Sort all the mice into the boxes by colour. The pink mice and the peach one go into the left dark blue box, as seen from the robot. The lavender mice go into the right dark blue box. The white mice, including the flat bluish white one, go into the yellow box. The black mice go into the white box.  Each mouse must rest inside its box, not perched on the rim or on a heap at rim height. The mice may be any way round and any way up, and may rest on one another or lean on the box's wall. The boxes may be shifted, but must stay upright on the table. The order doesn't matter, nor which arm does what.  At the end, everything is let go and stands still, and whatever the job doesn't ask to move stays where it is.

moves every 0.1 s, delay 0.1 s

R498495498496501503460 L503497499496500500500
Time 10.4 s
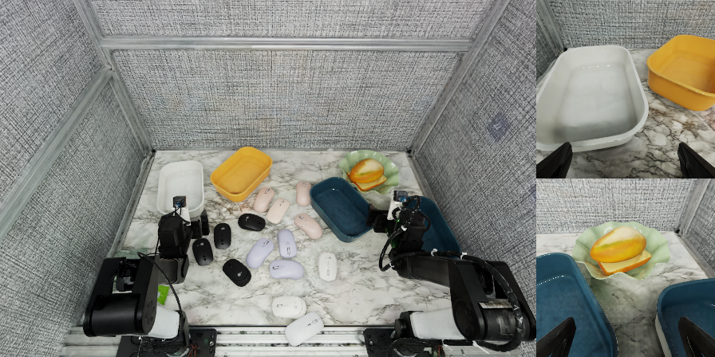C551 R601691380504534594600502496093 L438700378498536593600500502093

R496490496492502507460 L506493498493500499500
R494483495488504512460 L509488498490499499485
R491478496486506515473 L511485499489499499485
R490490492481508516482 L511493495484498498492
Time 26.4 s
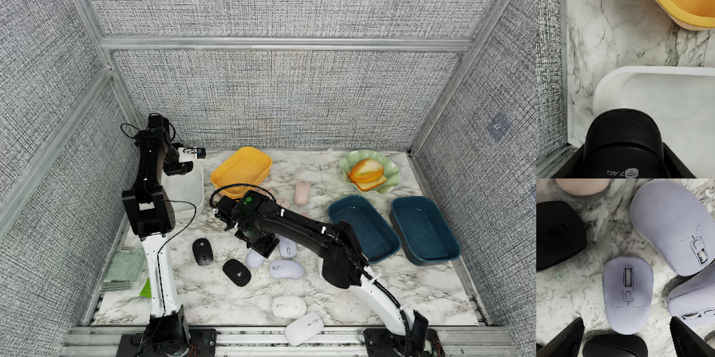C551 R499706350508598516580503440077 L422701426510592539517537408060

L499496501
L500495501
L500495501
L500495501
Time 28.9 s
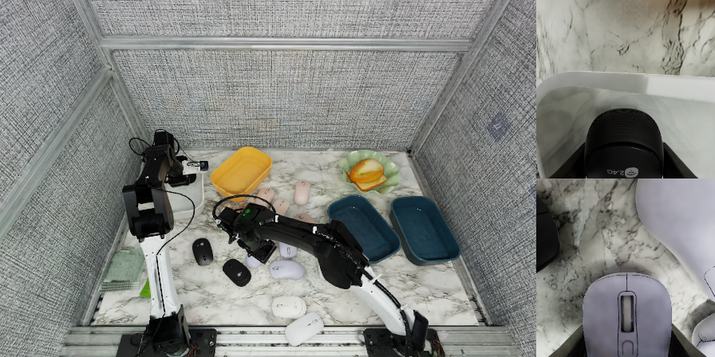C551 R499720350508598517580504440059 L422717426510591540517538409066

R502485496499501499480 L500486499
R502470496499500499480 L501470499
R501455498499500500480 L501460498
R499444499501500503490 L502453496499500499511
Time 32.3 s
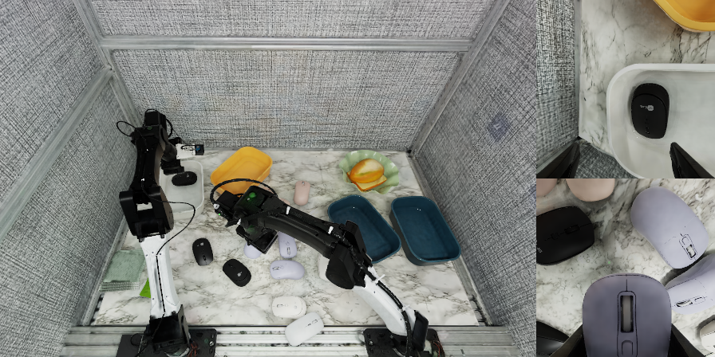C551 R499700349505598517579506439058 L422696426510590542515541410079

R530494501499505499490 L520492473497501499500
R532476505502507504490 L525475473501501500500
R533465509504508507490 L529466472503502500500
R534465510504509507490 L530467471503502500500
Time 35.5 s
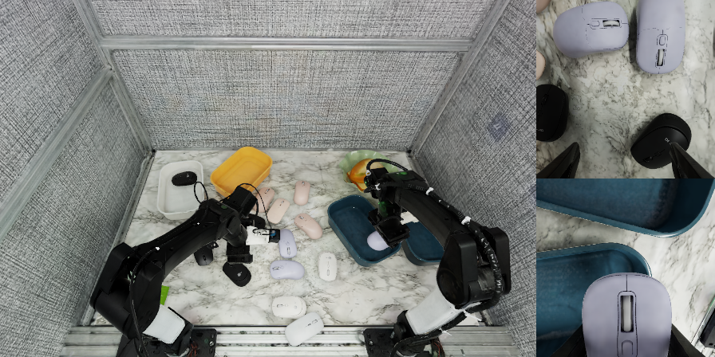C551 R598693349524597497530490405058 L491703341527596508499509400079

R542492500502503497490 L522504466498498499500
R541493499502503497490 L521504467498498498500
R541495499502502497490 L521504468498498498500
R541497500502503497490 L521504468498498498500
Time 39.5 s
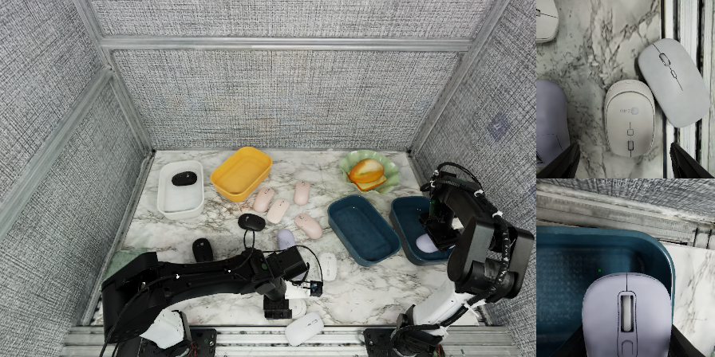C551 R637699348530595493511489401058 L518710307533594497495499400079

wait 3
R501513499 L500500500499501500494
R501528497 L500500500499501500494
R501536496 L502512499499499500500
R500538495 L503524498499498500500
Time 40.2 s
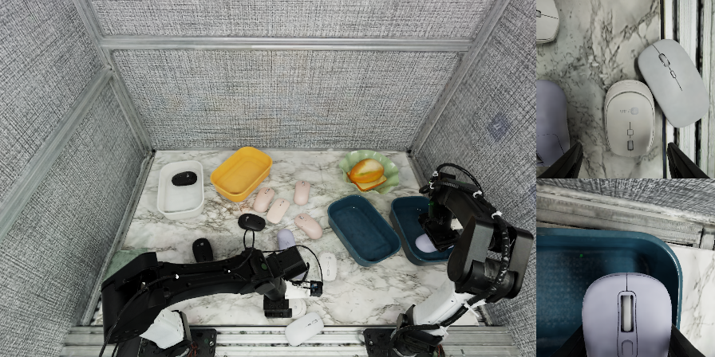C551 R637702349531595494511490401058 L518710307533594497495499400074

R501535498 L503534498
R500537499 L503539499
R499532497 L505527501
R499524496497500501490 L507514503
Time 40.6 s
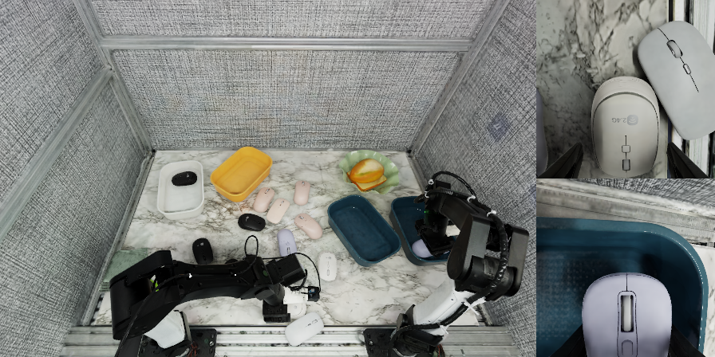C551 R638709349532595495510492401058 L517720305532595496496497400074

R499517496 L508504504
R498514494497500501490 L505503502
R497514492496500502490 L502505501
R497514491495500502490 L501505501
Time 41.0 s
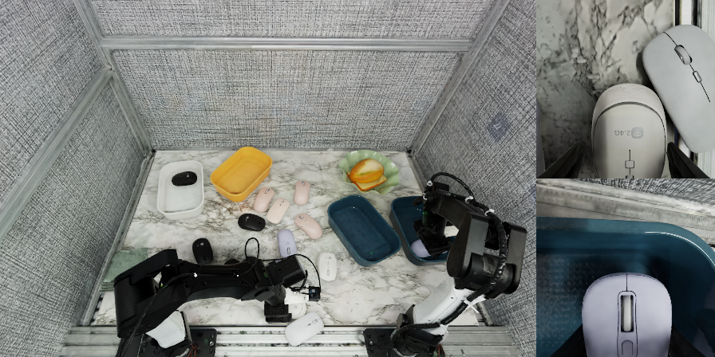C551 R638711350532595497510493401058 L518721306534594498496499400074

R497514491495500502490 L500505500
R497513491495500502490 L500503500
R498508494497500501514 L500500500500499500464
R499502497498500501508 L500500501501499500464
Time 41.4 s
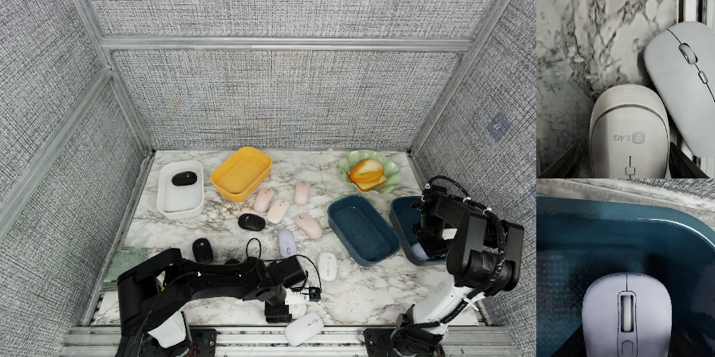C551 R638714348531595494510490401059 L518722306533594497497498400066

R500493500500500500507 L500493501501500500481
R500486500 L500487501501500500480
R500471500 L500472501501500500480
R501456502 L500457501
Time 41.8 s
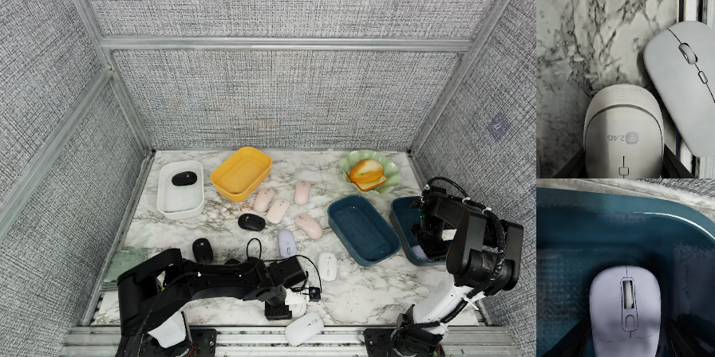C551 R637714347531595492510489401067 L518722306532595497497498400058

R501444503502500499511 L502445501
R500439500501500499511 L500442500
R498456495500500500506 L495461498
R497474492 L490480497499500503490
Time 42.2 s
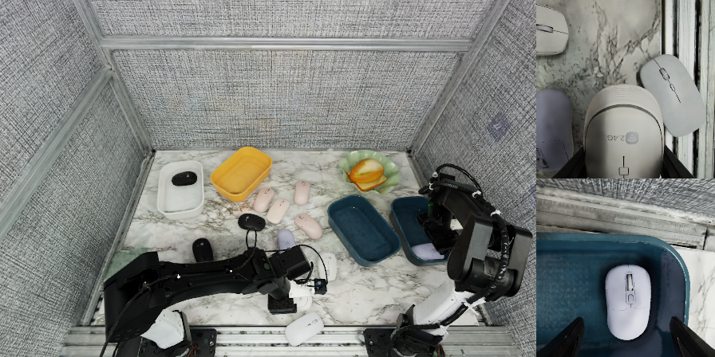C551 R638700350532595495510492401077 L521707307536593499497500400058

R496488490 L489494497499500504490
R497491494 L492495498
R499491497 L496494500
R499491498 L498493500
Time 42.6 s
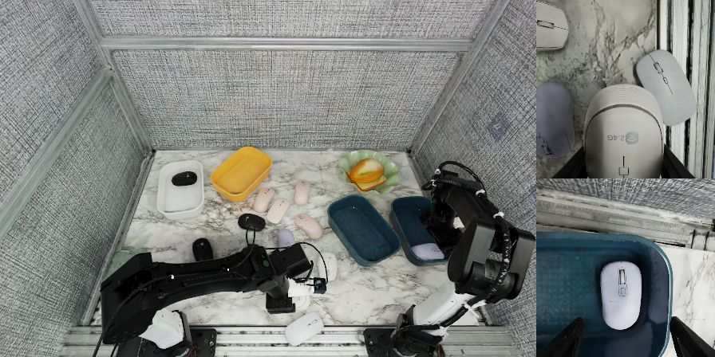C551 R638698348531595492510489401077 L519705306533594497497498400058

R500491500 L499492501
R500492501 L501492502
R500494502 L502494502
R500498502 L501497501
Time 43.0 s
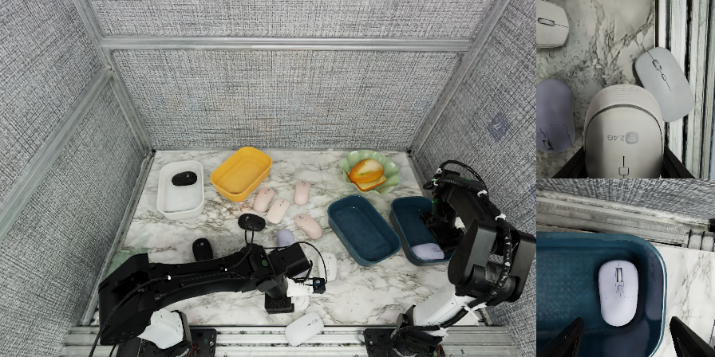C551 R638696348531595493510489401077 L518704306533595498497498400058

hold
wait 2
R492500503499495501500 L498500511499494500490
R485500505497491502500 L496499521499489500490
R476499507496485504500 L494498533498482500490
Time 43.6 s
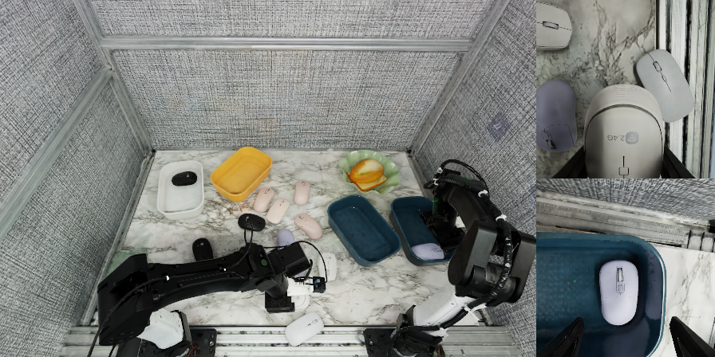C551 R637695348531595493511489401077 L518703307533594498499499400058

R468499509495480505500 L493498540498477501490
R463501508494478506500 L492499543497475501490
R462502508494477507500 L491502543497474502490
R462501508494477507500 L490504543496474501490
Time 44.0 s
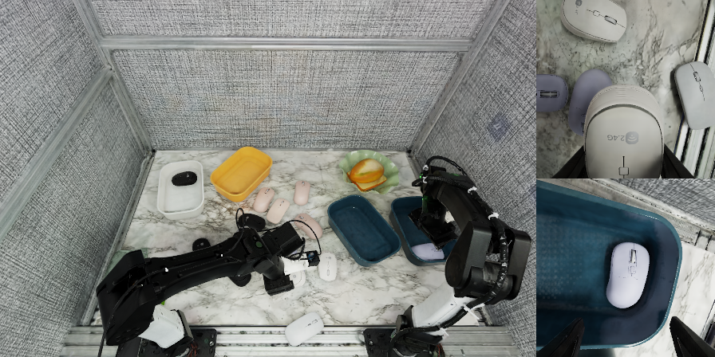C551 R629695351530595495530485406077 L516700321535594506521498402058

R462501508495477507500 L490504543496473501490
R462502507494477507500 L491504543496473500490
R461504506494477507500 L491504544497473499490
R462504507494477506500 L491504544497473498490
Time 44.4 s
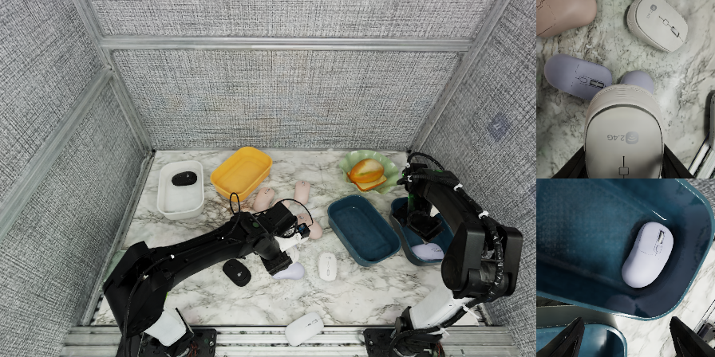C551 R619694355527596497552483416077 L513699335533594513546496411058

R461505507494477506500 L492503545497473497490
R462506507493477506500 L494502546498473496490
R462508507493477506500 L494502547498473495490
R462510506492477506500 L494502548499473495490
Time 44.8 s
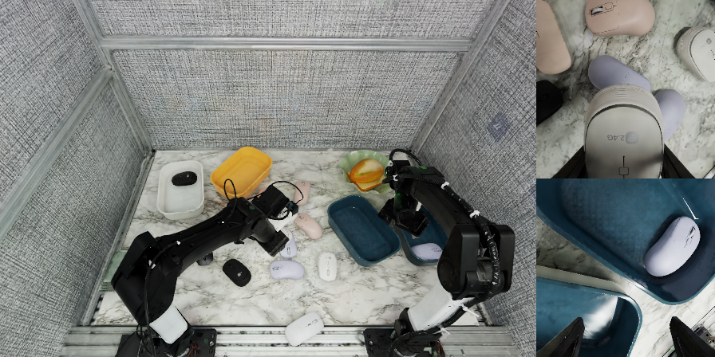C551 R608693358524597501571483431077 L510698349531593519568492427058

R461510506492477506500 L494503549499473494490
R461510506492476506500 L494503549499473493490
R461509506492476505500 L494503549499473493490
R461510505492476505500 L494502550499472492490
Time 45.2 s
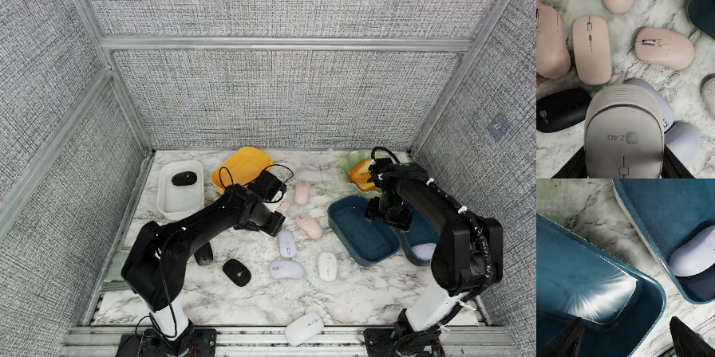C551 R597693362520598502585483451077 L507697363530592526584488447058

R461510505492476505500 L494502551500472492490
R461510504493476505500 L493503550500473491490
R462510504493476505500 L493503550500473491490
R461510504493476504500 L492504550500473490490
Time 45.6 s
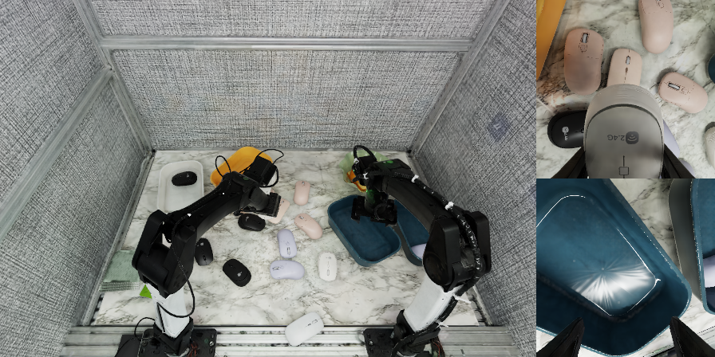C551 R586693365517599503595485473077 L504695378529589534594481470058

R461510505493476504500 L493503551500473490490
R461511505493476504500 L492504551500473489490
R461511504493475504500 L492504552500473489490
R461511504493475503500 L491505551500473489490
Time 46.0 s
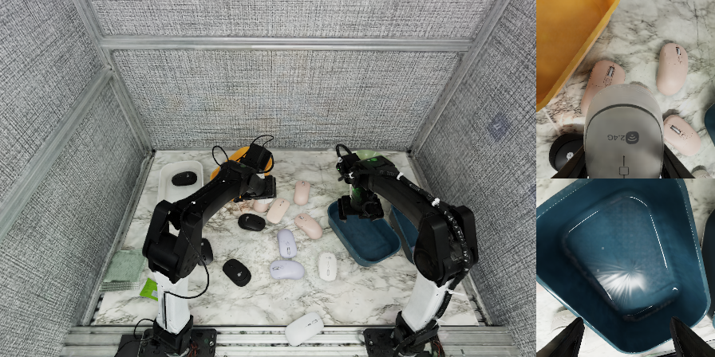C551 R575694368514599504599486497077 L502694393528587541596471495058

R461512503493475503500 L491505551500473488490
R461512503494475503500 L491505550500474488490
R462512503494475503500 L490506551500474487490
R461512503494475502500 L490507551500474487490
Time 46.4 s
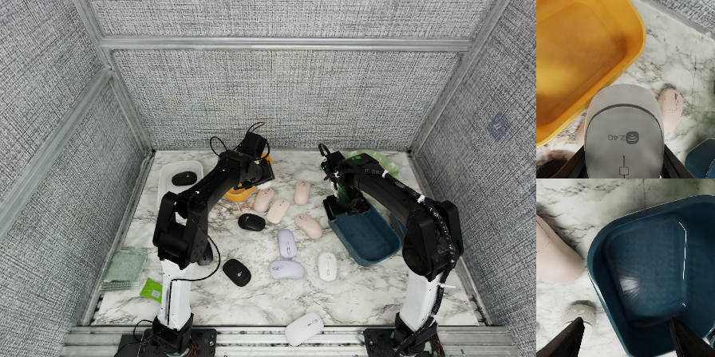C551 R564694371511599505597488522077 L499692408527583549590461518058

R460512504494475502500 L489508550500474486490
R460514503494475502500 L489511549500475486490
R461516502493475502500 L489513548499475485490
R473515498494482501500 L492514534499482490490
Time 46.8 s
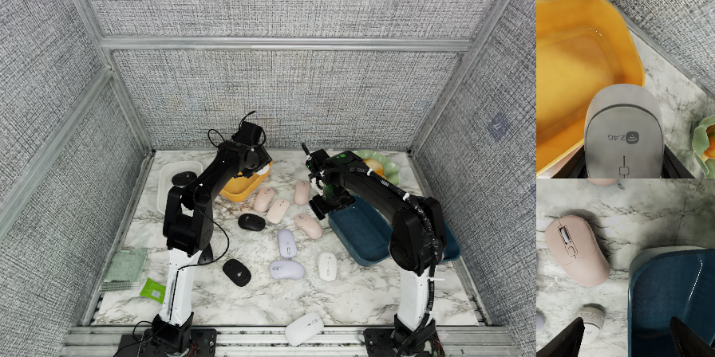C551 R552694375509599507589489544077 L496690423526579556577448537058

R476520498494484501500 L492518530498483490490
R478523497494485501500 L493519527498484491490
R475526499495486502500 L493519530499485491490
R479523498495489502500 L492520522498488494490
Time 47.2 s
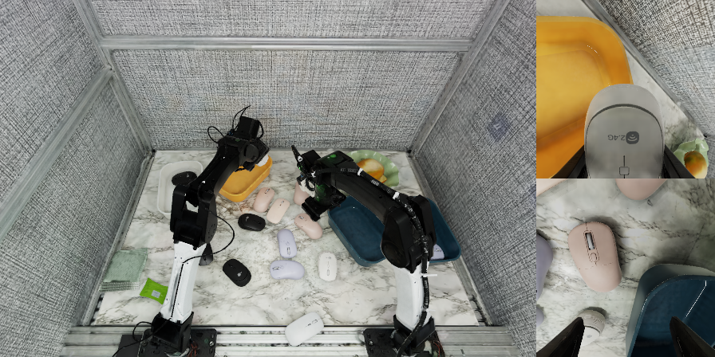C551 R547696375508599506581490558077 L495690433525575561564440548058

R481522498496491502500 L491521518498489495490
R483521500497493502500 L492520516498490496490
R483522500497494502500 L494519517498491496490
R484523499497494502500 L493519516498492496490
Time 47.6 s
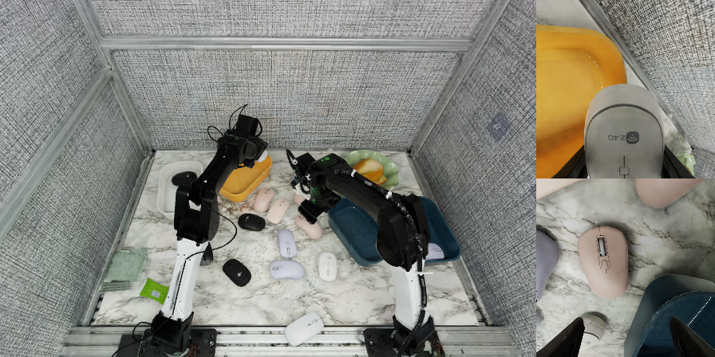C551 R544699376508600505576490564077 L494691438524573564556436553058

R485522499497495502500 L492521514498493497490
R486522498497495502500 L492522512497493497490
R486523497496495502500 L494521512498493497490
R486525495496495501500 L494520513498493497490
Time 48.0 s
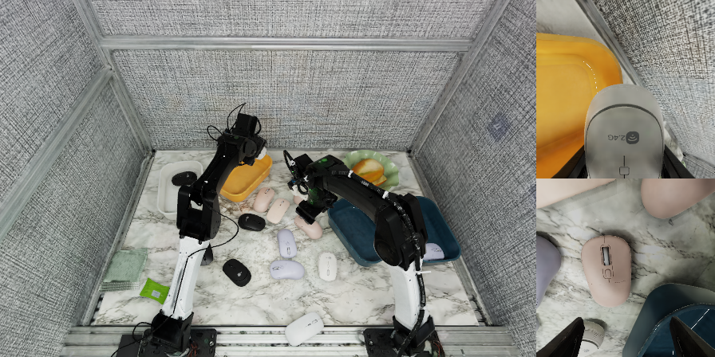C551 R542701377507600507574490567077 L492692442523572565550434555058

R488524494495496501500 L495520509498495498490
R489522493495497501500 L495519508498496499490
R492521493495498501500 L494520505497497500490
R492520493495498501500 L495519505498497501490
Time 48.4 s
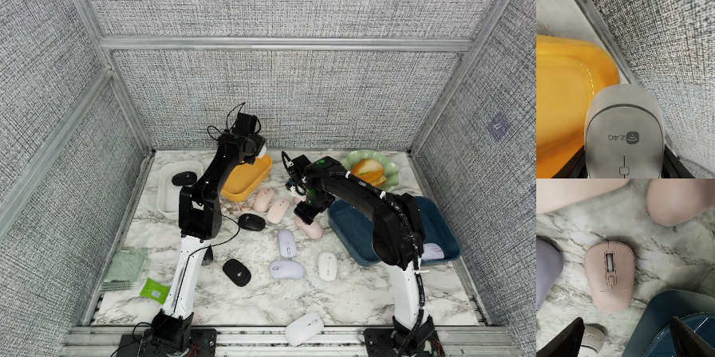C551 R541702377507599507572490568077 L492692444523572566547432557058

R492520492495498501500 L496520504498498501490
R493520492495499501500 L496520504498498501490
R494517493495499501500 L496519503498498501490
R495511495497499501500 L497514503
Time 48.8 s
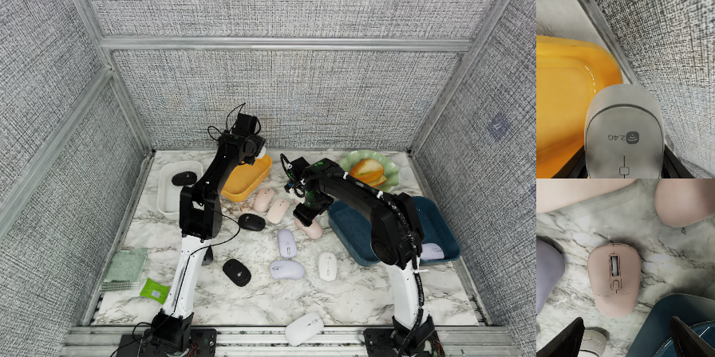C551 R540705376506600505572492569077 L492694444522573565547433558058

R497503498 L498506503
L500500502
R500498500 L501498501
R501498500 L501498501
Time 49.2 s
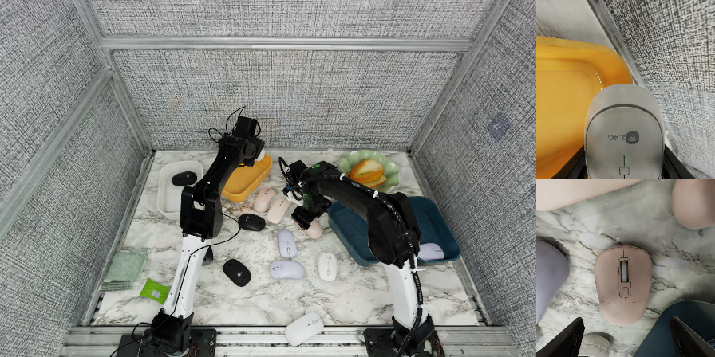C551 R538707375506600503571494570077 L491697445521573565546434560058

R501498500
R501498500
R501498500
R501498500
R501497500
R500497501
R500497501
R500497501
R500497501
R500497501
R500497501
R500497501
R500497501
R500497501501500500494 L500514498498500500490
R500497501501500500494 L499528497496500501490
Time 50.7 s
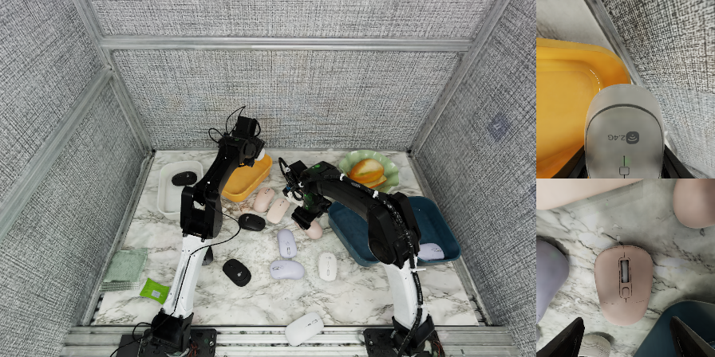C551 R539708375506600503571494570076 L491698445521573565546434559058

R498509502 L499536497496500501490
R496521504 L500532500
R497533503 L501529503
R499542501 L501527504
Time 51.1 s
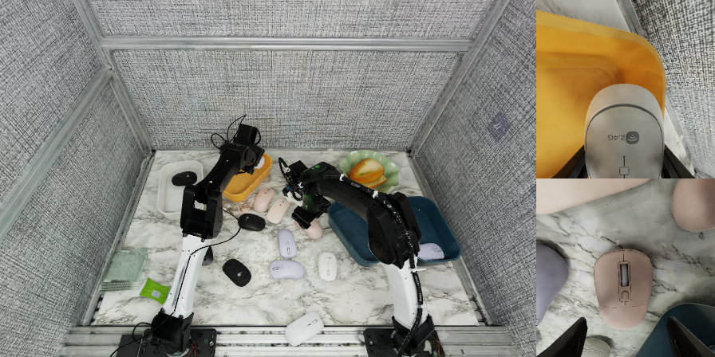C551 R538709376505600504571494570072 L490709443520577561547438563058

R499536500 L502516505503500499490
R499529500 L502508506503500499490
R499522500 L502500506503500499490
R500519498497499498500 L501501505
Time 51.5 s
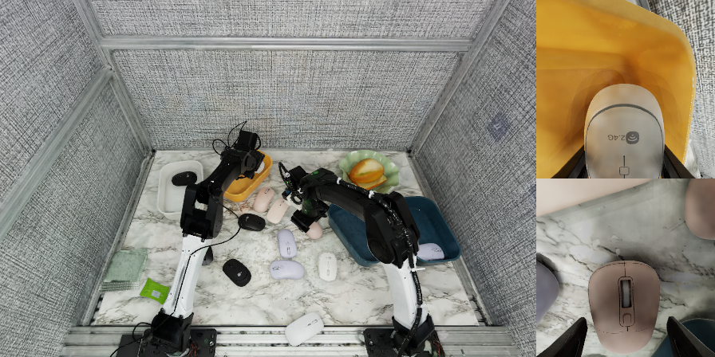C551 R538714377504600505571493570072 L490714443520577561547438563058

R501519496497499498500 L501502503
R501518496496499498500 L501503502
R501516496497499498500 L501503502
R501511497 L500503502
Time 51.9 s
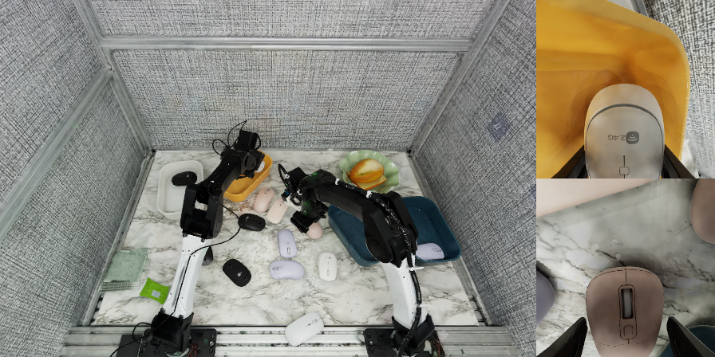C551 R538717377505600504571494570072 L490713443520576562547437562058

R500504498499500499464 L500503502500500500514
R500500500500500500464 L500502501500500500508
R500493500500500500479 L500494501500500500507
R500486500500500500479 L500485501
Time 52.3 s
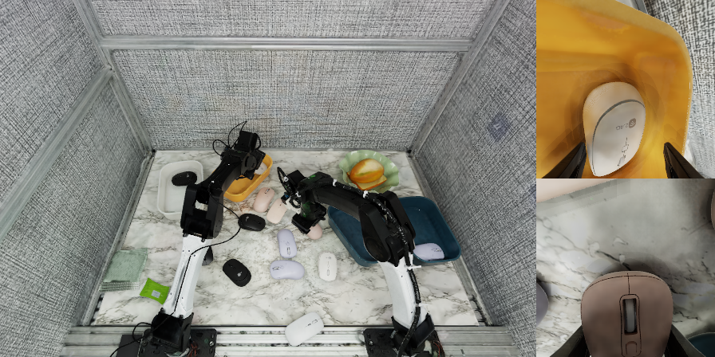C551 R538719376506600503570494571058 L491714444520576562547437562067

R500471501500500500479 L500468500501500499500
R499457502 L500456499501500499500
R499445502 L499447496503500499511
R501440499 L499441495505500499511
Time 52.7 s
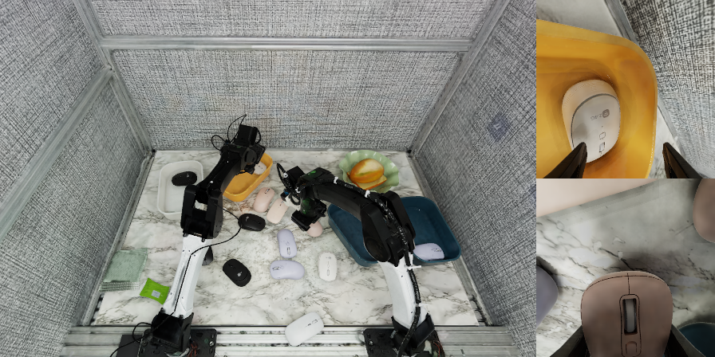C551 R537714377506600503570494571058 L491705446521573565546434559069

R503453496 L497460491502501499506
R504466495 L497466492
R505478493 L498468493
R504480495 L498471494
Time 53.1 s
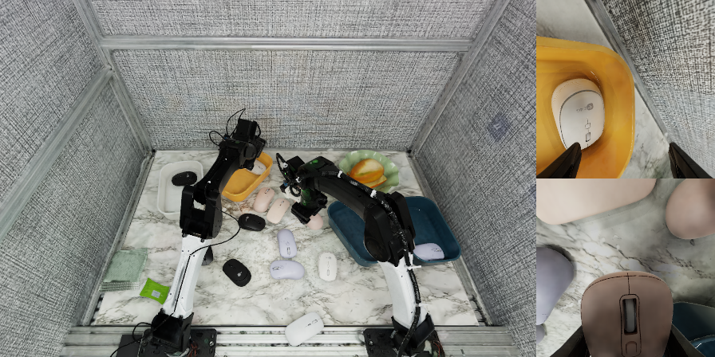C551 R537705377506600502570494571058 L491699446521572566545433558077

R502480499 L498474494
R501480500503500502490 L499477495
R500481501503500502490 L499484497
R499483502503501502490 L499495498
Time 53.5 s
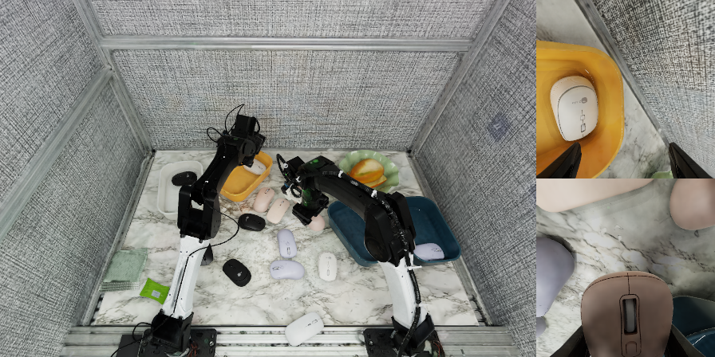C551 R538704376507600501570495571058 L491692445522570568545431557077

R499490503 L499505499
R500498501 L499508500
R501504500 L500508500
R501504499 L500507500
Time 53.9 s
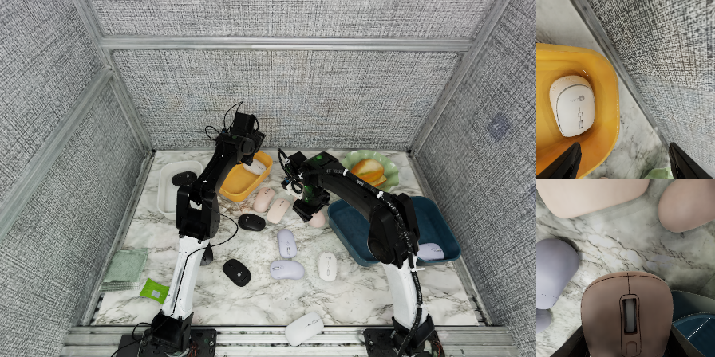C551 R537699377505600504570494571058 L491690444523570568545431556077

R501504500 L501506501
R501504500 L501506501
R501504500 L501506501
R501504500 L501506501
R501504500 L501506501
R501504500 L501506501
R501504500 L501506501
R501504500 L500505501
R501504500 L500505501
R501504500 L500502501
R501503499 L501500500
